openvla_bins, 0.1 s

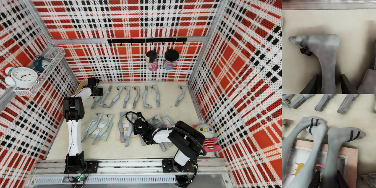R -35 231 892, -40 -8 91, 91 -13 39, 28. L -389 -12 1140, 2 10 99, 100 0 -2, 36. Camera 876, -2 -64 -77

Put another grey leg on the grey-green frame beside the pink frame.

128 128 128 128 128 128 19 128 129 128 128 128 128 97
